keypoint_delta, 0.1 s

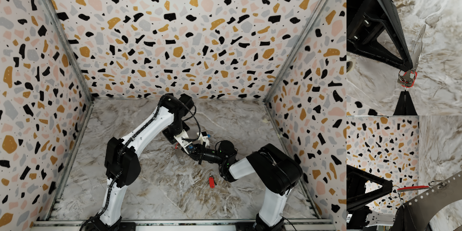R 68 739 420, -96 2 26, 1 100 -3, 2. L 40 711 448, 15 99 5, -81 15 -57, 2. Camera 875, 2 77 64, 100 -2 0

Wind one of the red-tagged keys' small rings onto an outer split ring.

R499499499498502495498493495 L500500500503499499497501493
